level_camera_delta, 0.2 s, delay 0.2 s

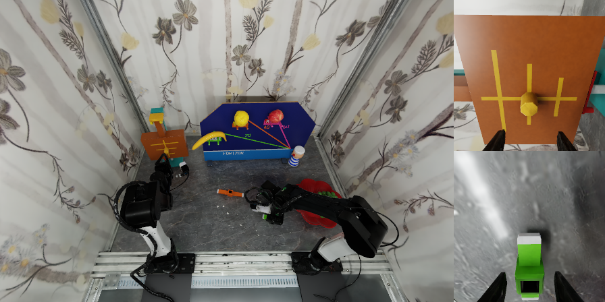R 229 876 301, 0 100 0, 30 0 95, 46. L -300 756 551, -16 2 99, 1 100 -2, 52. Camera 912, 1 78 63, 100 -1 0

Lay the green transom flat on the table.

R502508498499500499499 L500500500500500500501
